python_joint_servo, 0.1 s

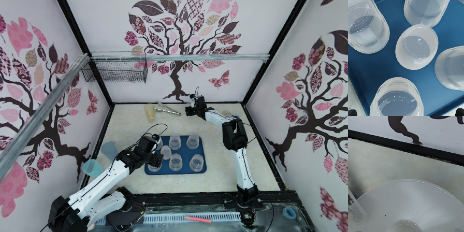R joints 20 138 109 -11 -1 3, 607 -84 82, 72 28 -63, 32 -94 -5, 73. L joints -38 57 43 -43 -2 -9, 211 161 138, 46 -28 -84, -45 -89 5, 84. Camera -132 69 878, 64 -2 -76, -3 -100 1
right.servo_j([0.351, 2.403, 1.907, -0.186, -0.025, 0.050])
right.gripper.move(0.073)
left.servo_j([-0.662, 0.988, 0.743, -0.753, -0.037, -0.166])
left.gripper.move(0.084)

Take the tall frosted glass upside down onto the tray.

right.servo_j([0.359, 2.183, 1.835, -0.235, -0.107, 0.248])
right.gripper.move(0.032)
left.servo_j([-0.559, 1.060, 0.861, -0.743, 0.166, -0.215])
left.gripper.move(0.085)
